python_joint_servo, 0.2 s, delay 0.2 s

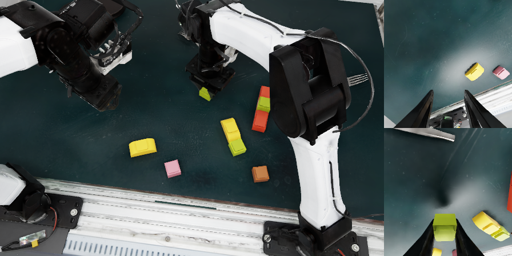R joints 37 126 103 -68 0 67, 336 -48 46, -1 0 -100, -49 -87 1, 31. L joints -30 78 64 -65 0 0, 230 175 134, 16 -9 -98, -49 -87 0, 54. Camera -106 -56 700, 45 5 -89, 12 -99 1
right.servo_j([0.644, 2.204, 1.804, -1.188, -0.002, 1.162])
right.gripper.move(0.031)
left.servo_j([-0.520, 1.365, 1.118, -1.131, -0.007, -0.004])
left.gripper.move(0.054)

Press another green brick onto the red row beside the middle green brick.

right.servo_j([0.531, 2.022, 1.757, -1.251, 0.006, 0.931])
right.gripper.move(0.000)
